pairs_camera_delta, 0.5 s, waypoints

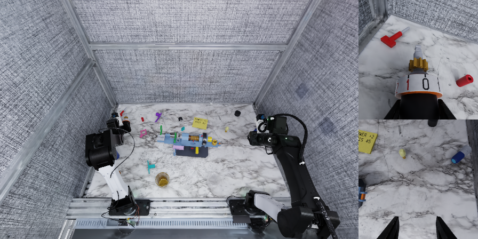R 387 93 777, 1 4 100, 100 1 -1, 43. L -370 33 1026, -4 -36 93, 95 -30 -8, 43. Camera 878, 0 -63 -78

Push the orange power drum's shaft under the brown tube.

R: position x=+0 y=+0 z=+0 rotation rx=+0.0 ry=+0.1 rz=+0.1 grip=+1 | L: position x=+1 y=-5 z=-9 rotation rx=+0.5 ry=-0.1 rz=+0.1 grip=-15
